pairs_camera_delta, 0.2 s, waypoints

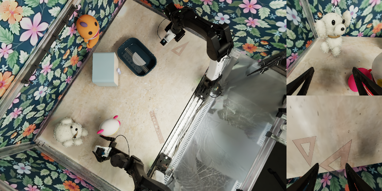R 186 -374 1067, -1 6 100, -71 -70 4, 63. L -255 277 964, -88 -35 33, 40 -91 12, 92. Camera 1088, 0 -10 -99

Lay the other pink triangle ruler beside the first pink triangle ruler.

R: position x=+4 y=-4 z=+24 rotation rx=-2.1 ry=+0.5 rz=+1.3 grip=-5 | L: position x=+0 y=+0 z=+0 grip=+1
